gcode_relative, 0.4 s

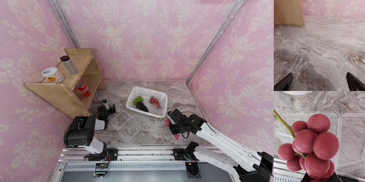R 143 -201 110, 16 6 -99, 27 -96 -1, 24. L 374 326 58, 92 4 -40, 5 -100 3, 95. Camera -53 66 798, 63 0 -77, 0 -100 0

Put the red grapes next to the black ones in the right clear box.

T1 G91 G1 X-1.7 Y-0.9 Z-3.1 A0.0 B-0.1 C-0.2 S20.2
